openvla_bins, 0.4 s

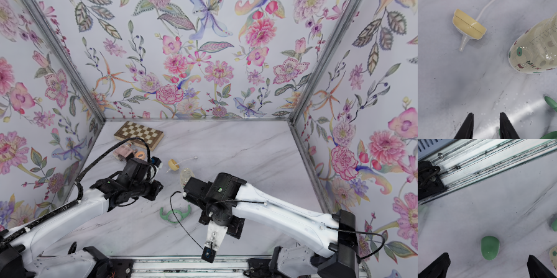R 43 276 596, 6 65 76, -92 -25 29, 80. L -207 192 756, 30 18 94, 90 26 -34, 26. Camera 798, 0 -64 -77

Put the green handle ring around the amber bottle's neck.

129 129 127 128 128 129 218 135 151 103 99 86 101 70
